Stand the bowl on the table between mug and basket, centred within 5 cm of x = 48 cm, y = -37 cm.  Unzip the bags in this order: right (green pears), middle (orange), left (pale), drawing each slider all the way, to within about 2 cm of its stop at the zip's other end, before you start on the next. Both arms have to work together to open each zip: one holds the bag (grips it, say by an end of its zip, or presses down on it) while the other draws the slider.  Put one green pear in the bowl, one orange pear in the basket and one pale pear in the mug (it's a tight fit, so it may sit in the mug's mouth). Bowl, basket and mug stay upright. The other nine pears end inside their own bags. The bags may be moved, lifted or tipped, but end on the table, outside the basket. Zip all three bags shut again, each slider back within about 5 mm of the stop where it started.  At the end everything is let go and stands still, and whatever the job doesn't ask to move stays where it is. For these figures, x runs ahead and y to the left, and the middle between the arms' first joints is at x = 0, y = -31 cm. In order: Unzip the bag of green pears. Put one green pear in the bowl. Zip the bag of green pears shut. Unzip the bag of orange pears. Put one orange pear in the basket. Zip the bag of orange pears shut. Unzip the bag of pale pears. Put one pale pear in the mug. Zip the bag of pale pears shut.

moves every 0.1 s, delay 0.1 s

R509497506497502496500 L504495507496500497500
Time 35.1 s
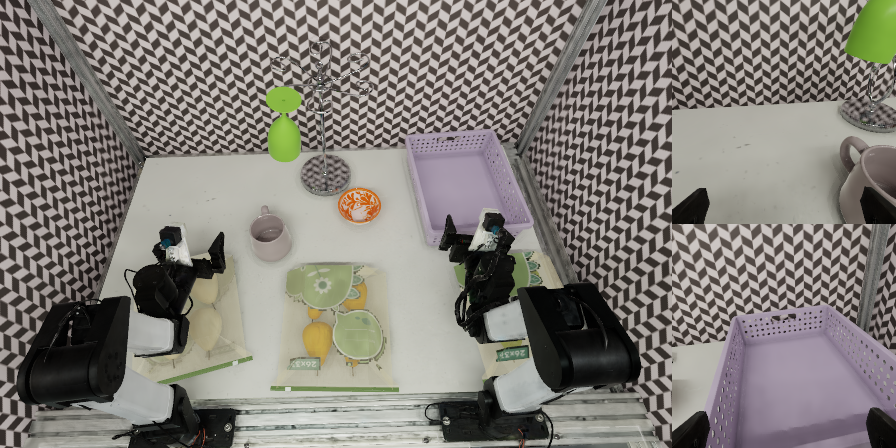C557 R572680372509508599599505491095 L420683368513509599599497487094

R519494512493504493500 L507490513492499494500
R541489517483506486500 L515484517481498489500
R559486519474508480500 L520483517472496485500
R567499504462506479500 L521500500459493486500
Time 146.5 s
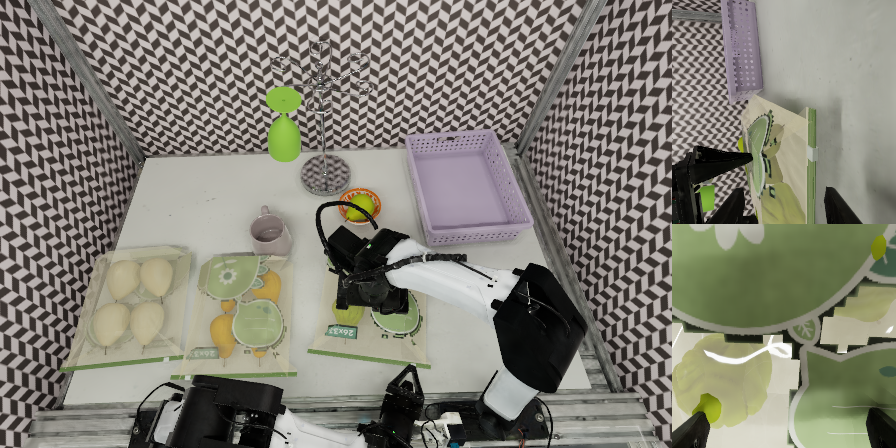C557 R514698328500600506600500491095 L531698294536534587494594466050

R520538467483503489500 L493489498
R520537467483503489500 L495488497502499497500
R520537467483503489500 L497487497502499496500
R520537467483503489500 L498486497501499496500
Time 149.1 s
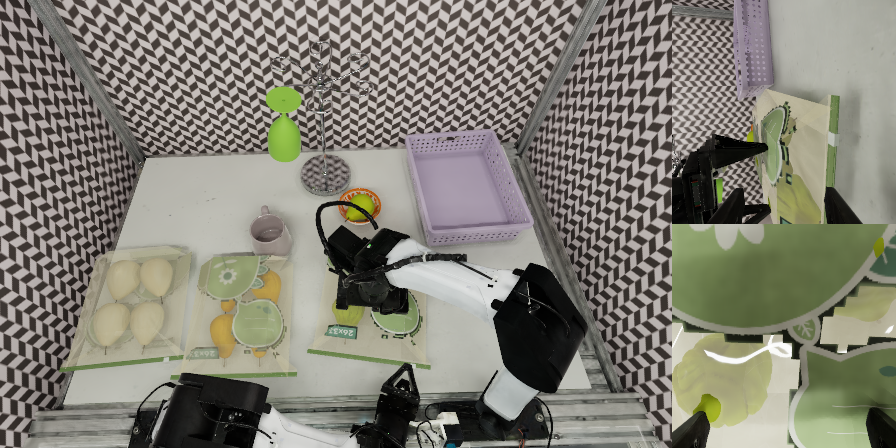C557 R514698328500600504600501491095 L528694294536531588496595468050

R485472511495502493500
R477482527495503487500
R479499529494502483500
R489509522494502481500
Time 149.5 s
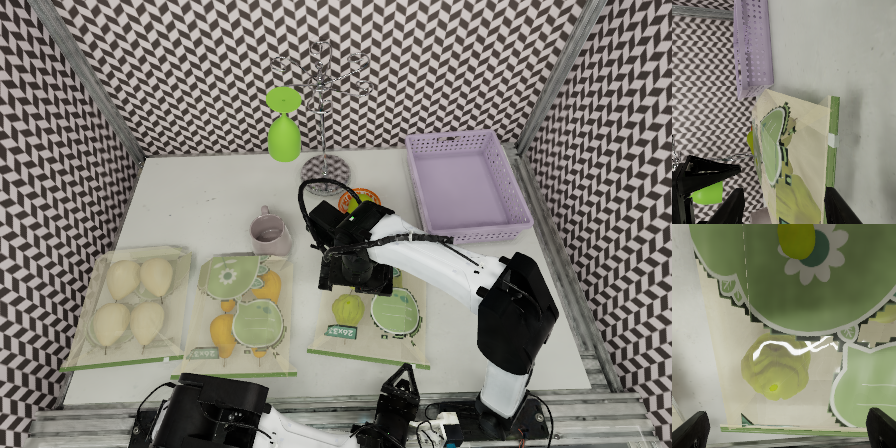C557 R504689335499600502599501488095 L528694294536531588496595468050

R505516505494501484500
R511520497496501488500
R515525491497500491500
R513530493498500492500
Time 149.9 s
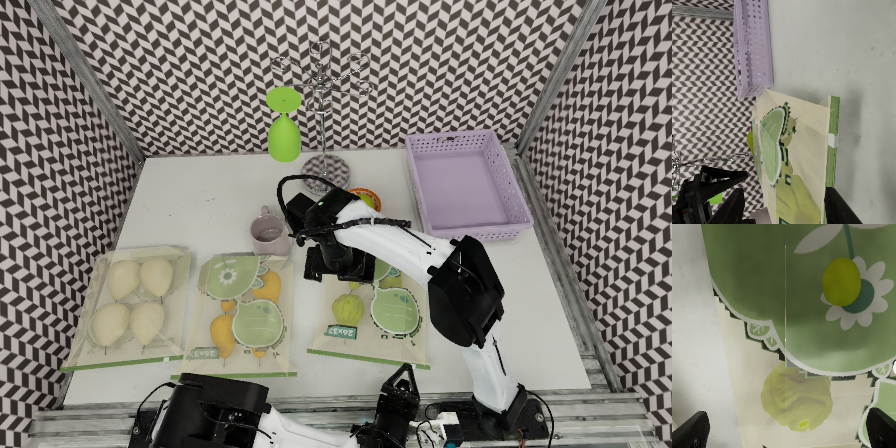C557 R500693340509600498599491488095 L528694294536531588496595468050

R508530496500500494500
R505528499501500496500
R504521499501500496500
R504515498501500496500
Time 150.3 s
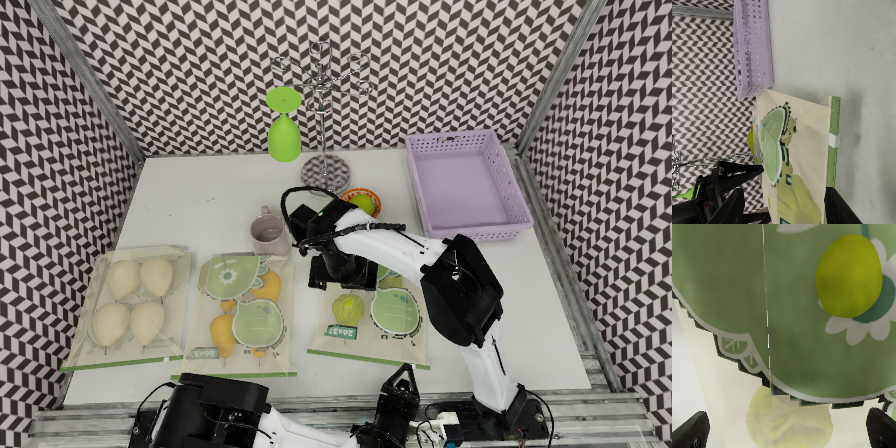C557 R502700339512599497599488488095 L528694294536531588496595468050

R514514495500500496500
R524514492500500497500
R538514488499500496500
R549515483497499495500
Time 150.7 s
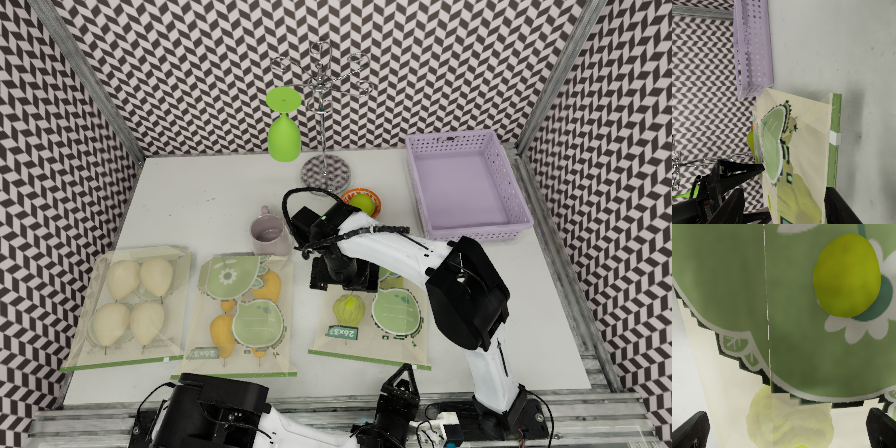C557 R504700338510599500599490488095 L528694294536531588496595468050

R557515484496499495500
R559515484496498495500
R559515485497496495500 L496495513496497498500
R557515486497495495500 L493489526493494497500
